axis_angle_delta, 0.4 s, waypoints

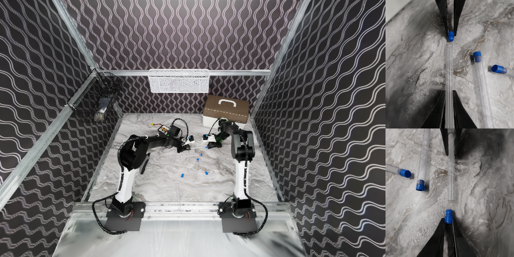R 407 -179 15, -10 58 -81, 99 13 -3, 14. L 391 -31 18, 10 -70 -71, -99 -13 -1, 13. Camera -135 -57 891, 63 0 -78, 0 -100 0

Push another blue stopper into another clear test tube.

right position: 0.2 0.3 0.6; rotation: -0.61 -0.76 0.22 2.4; gripper: 0.0
left position: -0.2 0.2 -0.3; rotation: -0.61 0.45 -0.65 1.5; gripper: 0.0
